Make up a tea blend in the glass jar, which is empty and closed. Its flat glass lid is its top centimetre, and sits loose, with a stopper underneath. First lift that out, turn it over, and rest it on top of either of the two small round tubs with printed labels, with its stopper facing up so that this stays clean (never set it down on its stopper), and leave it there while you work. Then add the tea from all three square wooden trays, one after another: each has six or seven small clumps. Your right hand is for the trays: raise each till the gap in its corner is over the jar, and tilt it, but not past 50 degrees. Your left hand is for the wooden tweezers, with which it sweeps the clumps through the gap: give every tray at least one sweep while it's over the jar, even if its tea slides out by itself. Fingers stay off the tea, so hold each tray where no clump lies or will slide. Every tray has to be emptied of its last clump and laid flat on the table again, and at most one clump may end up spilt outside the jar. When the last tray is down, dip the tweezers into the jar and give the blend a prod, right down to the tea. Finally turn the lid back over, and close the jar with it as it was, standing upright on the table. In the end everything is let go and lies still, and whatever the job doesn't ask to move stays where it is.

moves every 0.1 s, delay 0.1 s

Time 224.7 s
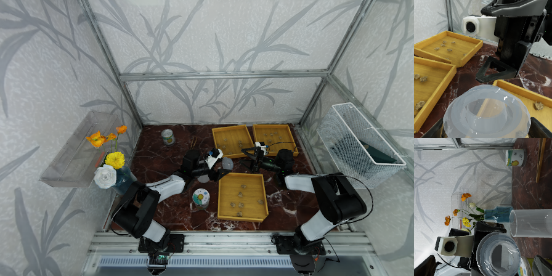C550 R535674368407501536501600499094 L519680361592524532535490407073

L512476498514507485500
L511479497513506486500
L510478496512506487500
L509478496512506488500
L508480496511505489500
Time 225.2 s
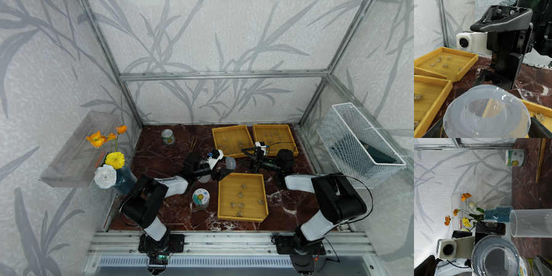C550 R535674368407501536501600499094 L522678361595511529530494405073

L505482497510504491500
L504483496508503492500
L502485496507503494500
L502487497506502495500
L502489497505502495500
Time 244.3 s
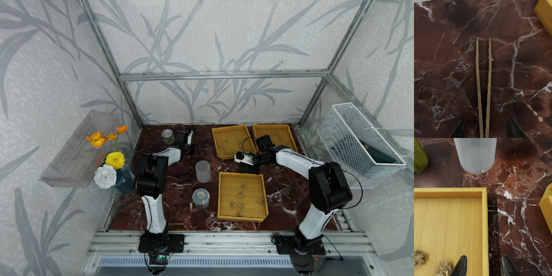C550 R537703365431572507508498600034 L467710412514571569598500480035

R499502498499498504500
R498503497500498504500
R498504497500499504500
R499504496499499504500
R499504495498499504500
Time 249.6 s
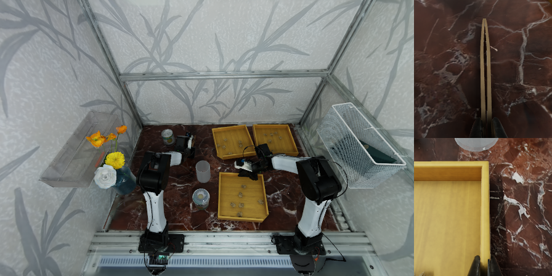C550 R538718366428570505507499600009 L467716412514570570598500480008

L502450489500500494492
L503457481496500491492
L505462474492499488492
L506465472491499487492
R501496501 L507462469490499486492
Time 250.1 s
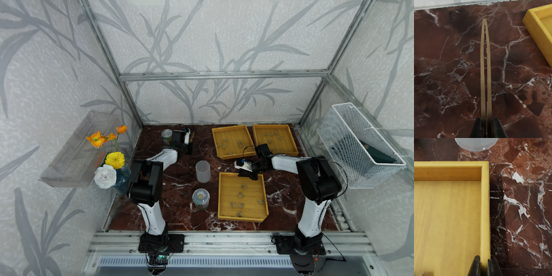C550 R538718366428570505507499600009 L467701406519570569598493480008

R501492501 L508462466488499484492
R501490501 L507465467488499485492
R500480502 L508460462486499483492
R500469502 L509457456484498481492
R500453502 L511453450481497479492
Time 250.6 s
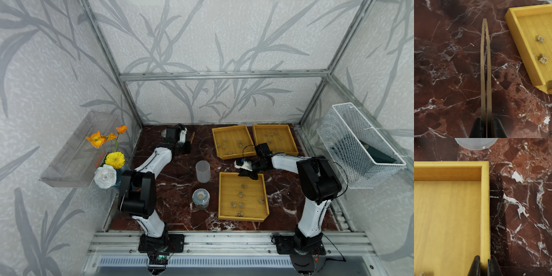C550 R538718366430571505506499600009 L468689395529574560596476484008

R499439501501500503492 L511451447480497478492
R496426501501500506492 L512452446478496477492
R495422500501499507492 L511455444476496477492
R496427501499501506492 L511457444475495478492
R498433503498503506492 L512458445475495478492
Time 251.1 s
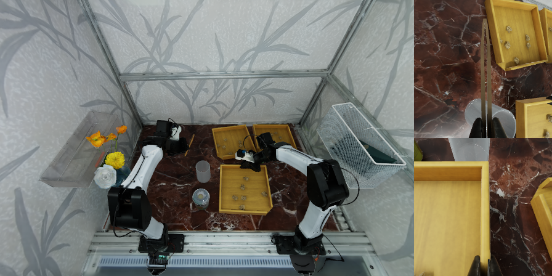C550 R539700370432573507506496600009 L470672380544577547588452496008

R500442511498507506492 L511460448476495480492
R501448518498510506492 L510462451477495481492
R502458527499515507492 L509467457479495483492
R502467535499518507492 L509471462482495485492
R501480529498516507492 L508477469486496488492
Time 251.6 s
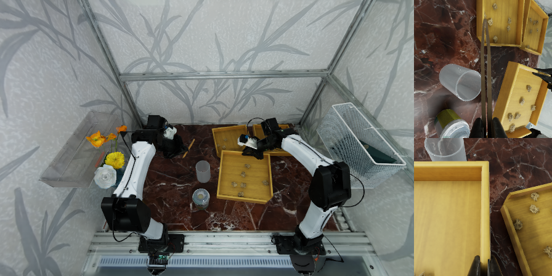C550 R541681379433572518518492598009 L472659366557576532575436517008

R501484536499517507492 L507479473488497490492
R501484542502519507492 L506479476490497491492
R499481541504517508492 L505480480492498492492
R499478545506519508492 L505482482493498493492
R498476549507521508492 L505483483493498493492
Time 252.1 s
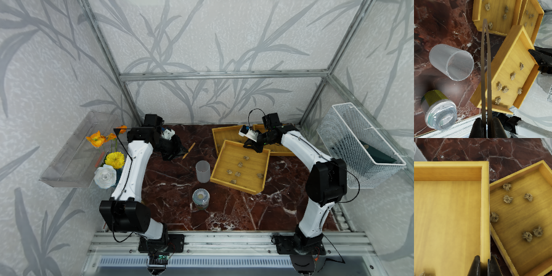C550 R544682390438573529536494593009 L473655362561574526570433525008

R496476540506517508492 L505486486495499494492
R495475542507518509492 L504488488496499495492
R493475543508520509492 L504490490497500496492
R489473547509522509492 L503490491498500496492
R485471549510523509492 L503490491498500496492
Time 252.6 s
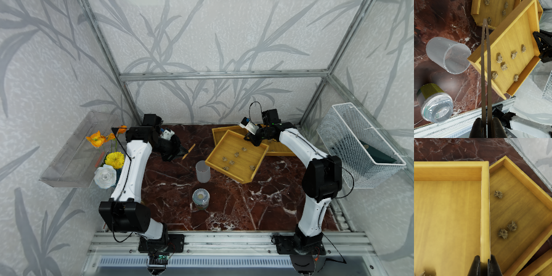C550 R546681403447573544556491582009 L473654360563574524568433528008

R479469547511523509492 L503490492498500497492
R476468546512522509492 L503491493
R475468543512522509492 L503493495
R475468540512520510492 L502497496
R480469533511516510492 L501499497
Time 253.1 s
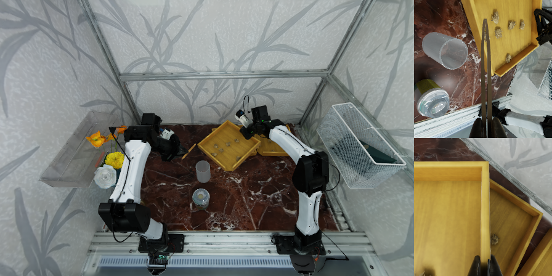C550 R542680416462571559575486565009 L474652358565573523566431529008

R481468529511514510492
R482467526512513510492
R481467523511511510492
R482470518510508510492
R482470517510507510492
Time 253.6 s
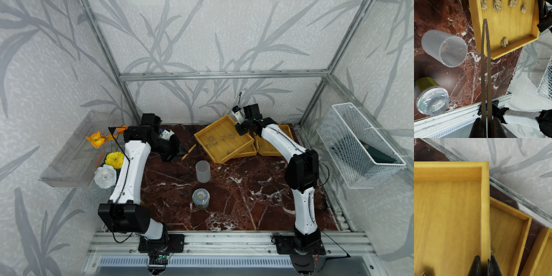C550 R538679423472569567584483552009 L474651358565572523566431530008

R484472516510506509492
R482471517510506509492
R482472515509505510492
R482472514509505510492
R483472512509505510492
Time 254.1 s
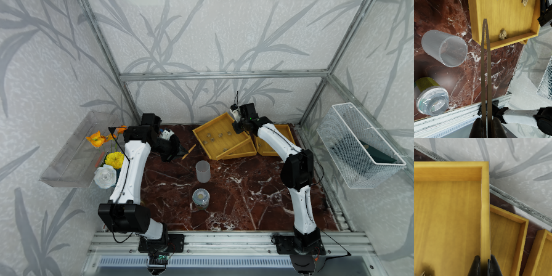C550 R536678426477568570587482546009 L474651358565572523566431530008

R484472512509504510492
R485473511509502510492
R486473510509501510492
R486473510509501509492
R486472510509501510492
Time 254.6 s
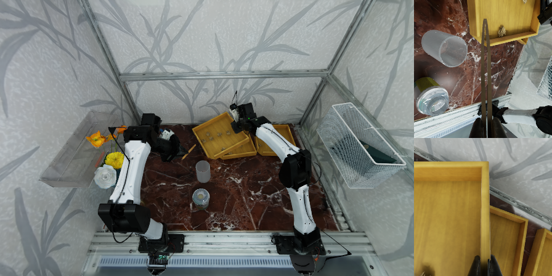C550 R536678426480568571588482543009 L474651358565572523566431530008

R486472509509500510492
R486474509509500509492
R488477508508499507492
R491479507507499506492
R494484506506499505492
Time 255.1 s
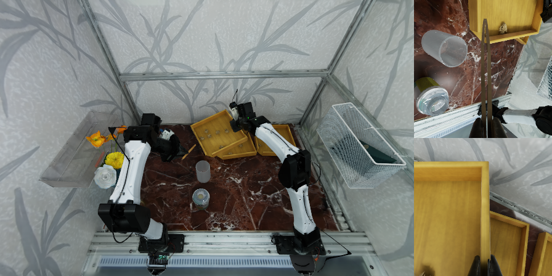C550 R533675427477564573590484541009 L474651358565572523566431530008

R497491504504499503492
R500496502
hold
R502501499
R503502498
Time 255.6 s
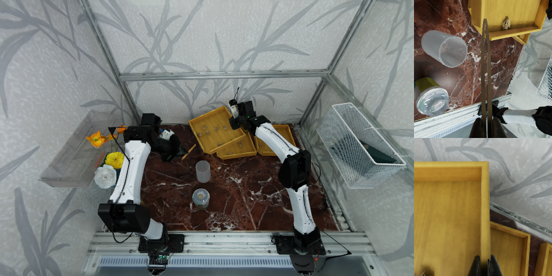C550 R531672429474560576590486541009 L474651358565572523566431530008

R503502499
R503502499
R503501499
R503501499
R502500499
R502499499
R501498499
R501498499
R501498499
R501498499
R499497494501500500492
R497496488502501500492
R494493478505501500492
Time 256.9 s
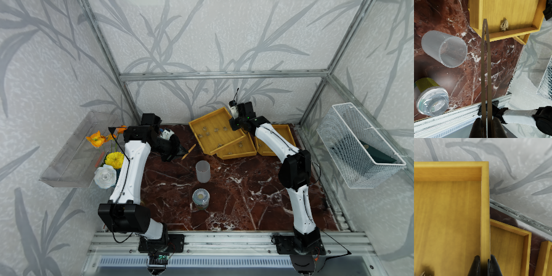C550 R532674428475561575590486542009 L474651358565572523566431530008

R488483472509502501492
R483473472513501502492
R481465477516502502492
R486462487518503502492
R493464493518504501492
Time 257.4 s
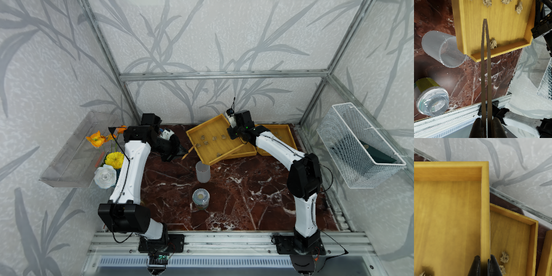C550 R528674415474559577588482544009 L474651358565572523566431530008

R497466496518504499492
R498468496517503498492
R496468496517503498492
R495467496516502498492
R495467495516502498492
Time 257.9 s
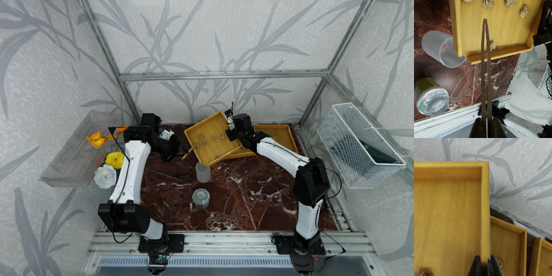C550 R526667411476547585588473540009 L474651358565572523566431530008

R496467495515502498492
R497468494515503498492
R496469493515503499492
R496470493515503499492
R496470492515503499492
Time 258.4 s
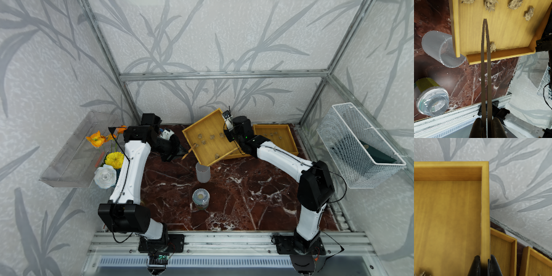C550 R524661408478537590586464537009 L474651358565572523566431530008

R496471492515503499492
R497471491514503499492
R497473491514503499492
R497474491514503499492
R498477493512503499492
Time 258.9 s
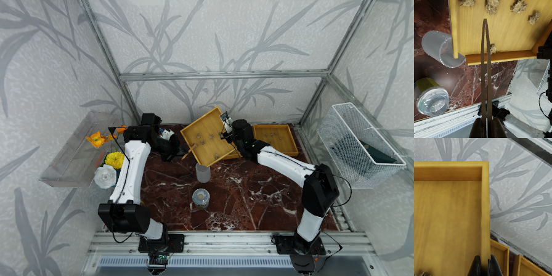C550 R522655404478527594584456532009 L474651358565572523566431530008

R499479495510504499492
R500483498508504500492
R502486499506504501492
R503488500505504502492
R503489500505503502492
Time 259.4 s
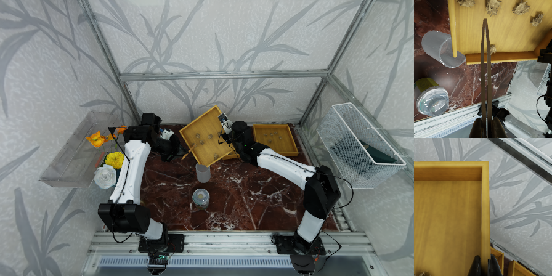C550 R521652403478521595583452530009 L474651358565572523566431530008

R502489500505503502492
R502489500504503502492
R502490500504503502492
R500492499503502502492
R499494499
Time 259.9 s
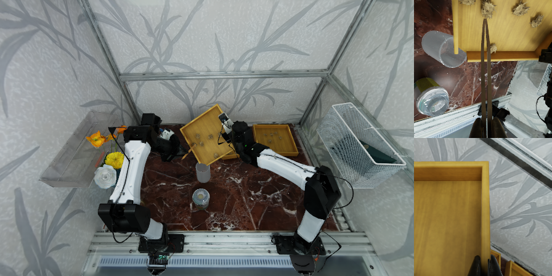C550 R522650403480519596584452526009 L474651358565572523566431530008

R499496499
hold
hold
hold
hold
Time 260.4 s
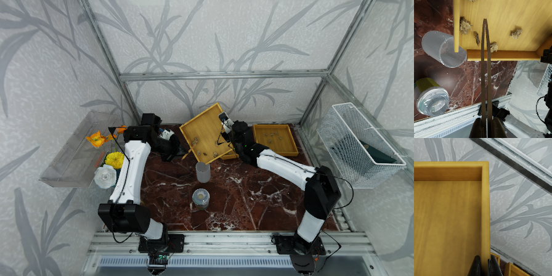C550 R521649403481517597584452525009 L474651358565572523566431530008

hold
hold
hold
hold
hold
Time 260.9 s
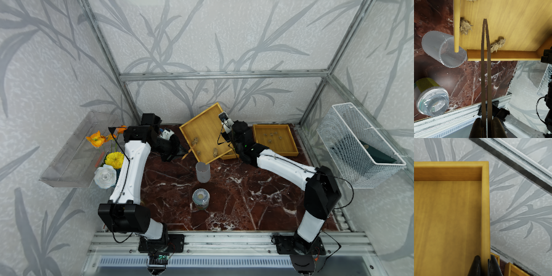C550 R522649403481516597584452525009 L474651358565572523566431530008

hold
L497500506500498500492
L494500512
L488500523500495500492
L482500533500493500492
L484504534499494500492
L488507531498496500492
L494510525497498499492
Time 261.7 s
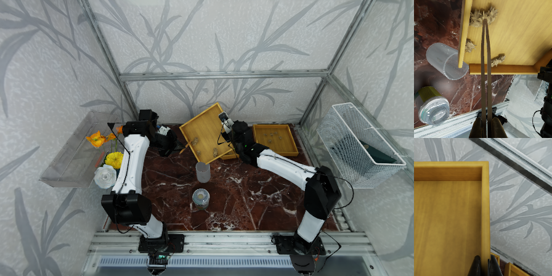C550 R522649403481516597584452525009 L469652366564573526565432534008

L497511522496499499492
L500510511497500499492
L503508502497501499492
L506507493497502499492
L509509489496502499492
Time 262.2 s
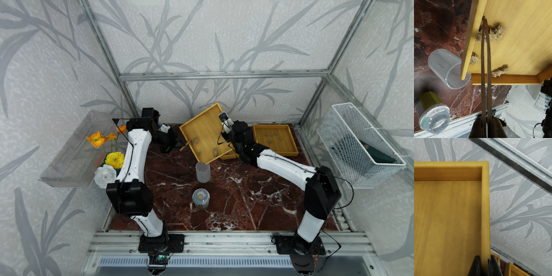C550 R522649403481516597585453525009 L469656371564574523564433537008

L509509486496502499492
L511507483495503500492
R500497501 L510506482495503500492
R500497501 L510506483495503500492
R500497501 L509508481494502499492
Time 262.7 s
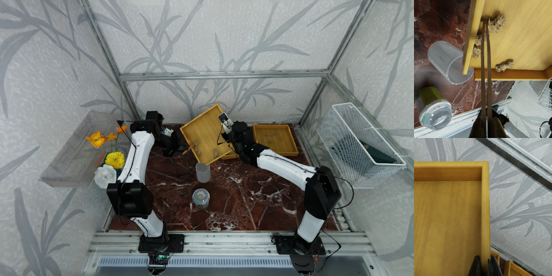C550 R522650403481518597584452525009 L472660367564574518566434537008

R500497501 L509508480494502499492
R500497501 L509508480494503500492
R500497501 L510507481494503500492
R500497501 L510508481494503500492
R500498501 L510509480493503500492
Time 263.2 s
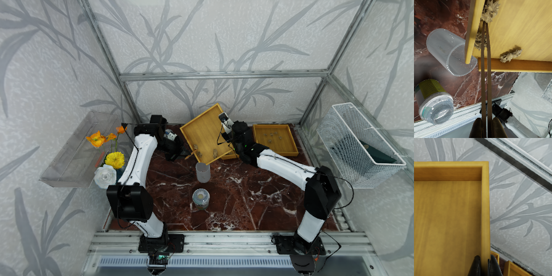C550 R522650403481518597584452525009 L475663362565575512567436536008

L509510480493503500492
L509510480493503500492
L508510480492503500492
L508510480492502500492
L507510480492502500492
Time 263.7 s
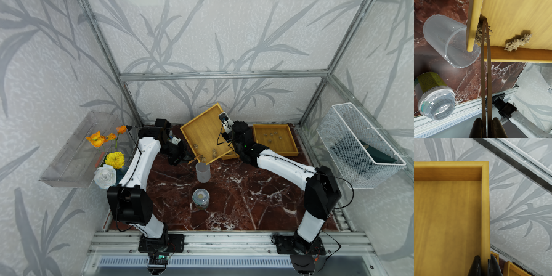C550 R522649403482517597584452525009 L479666358565576507569437535008

L506511479491502500492
L503507477493501500492
L500502474495500500492
L497493467499499500492
L494483464504498499492
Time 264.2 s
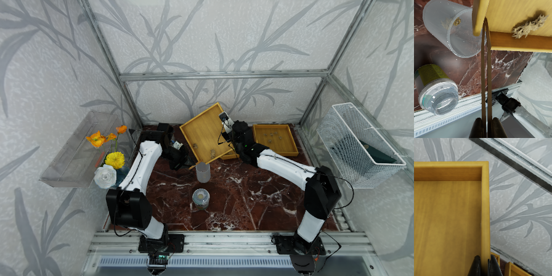C550 R522648403481516597585454524009 L480668352565576503570438535008

R500504499498500497492 L490474482508495499492
R500506499498500496492 L488470501509493499492
R501506499498500496492 L487473519507493499492
R501505499498500496492 L488474529506493499492
R500505499498500496492 L490479527504494499492
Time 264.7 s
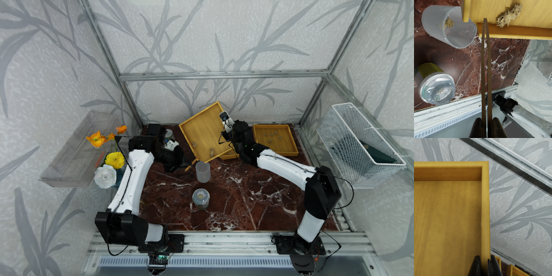C550 R522648403481515597586455524009 L477657349566574516568433529008

R500505499498500496492 L491483522503495499492
R500503499 L493487516502496499492
L494489512501496499492
L496494508
R499497500 L498497504
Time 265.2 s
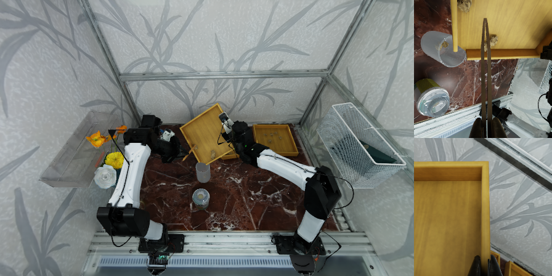C550 R522650403481518597584452525009 L474651357565572524567431527008

R499497500 L498499503498498499492
R499497500 L498499502
R499497500 L498499502
R499497500 L499499502
R499497500 L499499502
R499498500
hold
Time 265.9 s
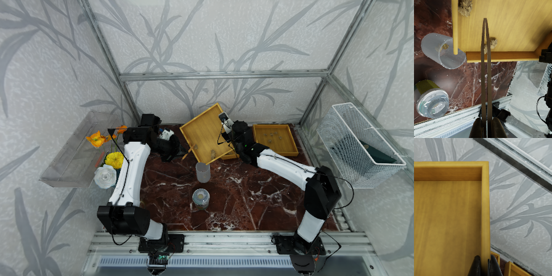C550 R522649403481517597584452525009 L474651358565572525566431528008

hold
hold
hold
hold
L498501505499499500492
L495503511498498500492
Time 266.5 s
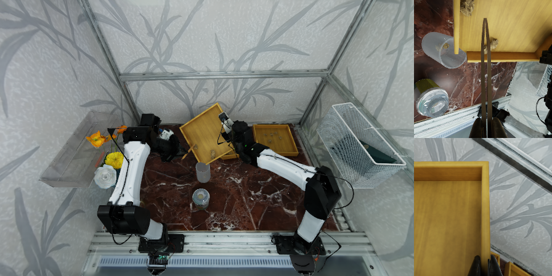C550 R521649403481517597584452525009 L473651358565572525566431529008

L491508520497497500492
L489512526495496500492
L493515525495498500492
L497515522495499500492
L502513512496501500492
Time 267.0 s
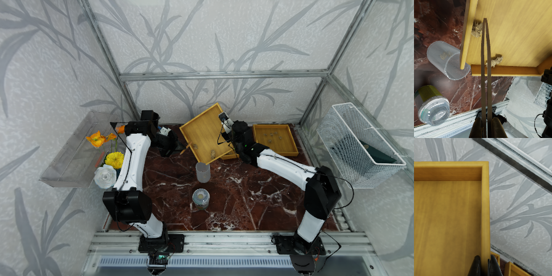C550 R521649403481517597584452525009 L470655366564573523564433536008

L504510506497502500492
L506508497498503500492
L509507491498503500492
L510509487497504500492
L512511483496504500492
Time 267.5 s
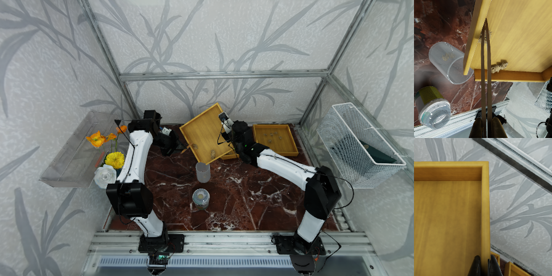C550 R522649403481518597584452525009 L470659368564574519564434539008

L512510481496505500492
R500498501 L513509479496505500492
R500498501 L512508479496505500492
R500497501 L512509478496505500492
R500497501 L512509478496505500492
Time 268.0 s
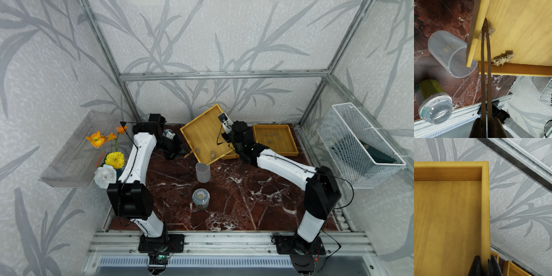C550 R522650403481518596583451526009 L474662364565575513566436539008

R500497501 L512510478496505500492
R500497501 L512510478496505500492
R500497501 L512510478496505500492
R500498501 L511510479495505500492
R500498500 L510511479495505500492
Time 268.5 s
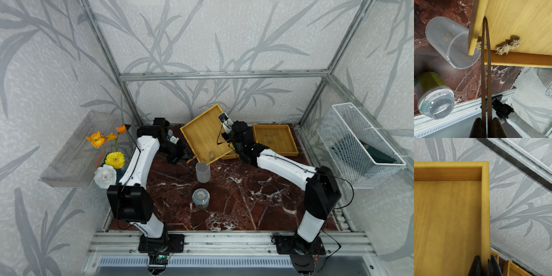C550 R522650403482518597584451525009 L477665359565576507568438538008

L509512478495505500492
L509513476494505500492
L506509474495504501492
L504505473497503501492
L499495467502501500492
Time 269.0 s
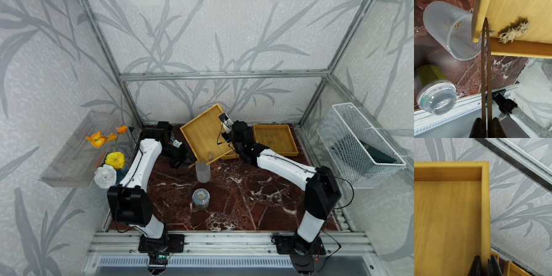C550 R522649403481517597584452525009 L480668354565576502569439538008

L495487462506500500492
R501505500499500497492 L491477478510498499492
R501508499498500495492 L490471496512496499492
R501509499497500495492 L488474515510495500492
R501508499497500495492 L489474525510495500492
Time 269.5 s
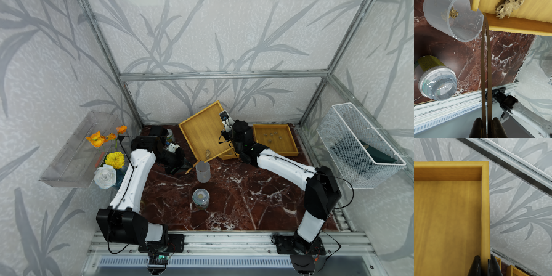C550 R521647403481514597586455524009 L477659348566574513568434533008

R501508499498500495492 L491478525508496500492
R501507499498500496492 L492484522506497500492
R501505500498500497492 L494489515504498500492
R501505500 L496492511504499500492
R501503500 L498495505
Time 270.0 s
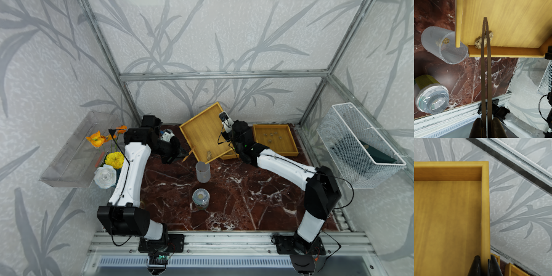C550 R522649403481517597584453525009 L474652357565572523566431530008

L499498502
hold
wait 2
L506502500500503501492
L511503499499505501492
L523506498498509501492
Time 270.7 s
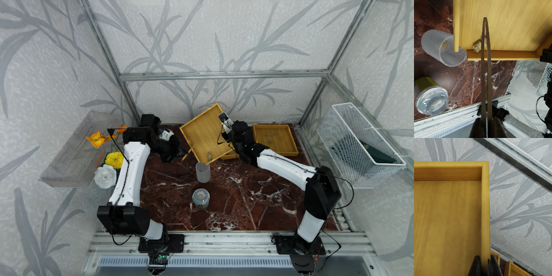C550 R522649403481518597584452525009 L474651357565572524566431530008

L531509496497512501492
L535511495496514501492
L534511496497513501492
L527511502497510501492
L521511507497507501492
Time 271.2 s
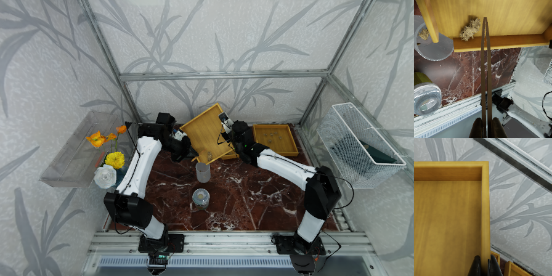C550 R522649403481518597584452525009 L486655356567573509570433523008

L513511513497504501492
L509512515497502501492
L502511506497501501492
L497510498497500501492
L494510492497499501492
